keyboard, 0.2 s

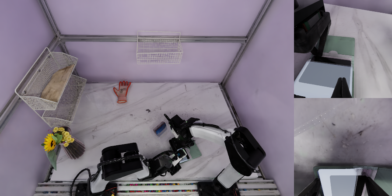R 196 865 328, -4 100 -4, 94 5 34, 70. L 196 863 264, 80 43 42, 46 0 -89, 0. Camera 889, 1 78 63, 100 -1 0

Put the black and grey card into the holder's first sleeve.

R> a2 r1 x6 L> s1
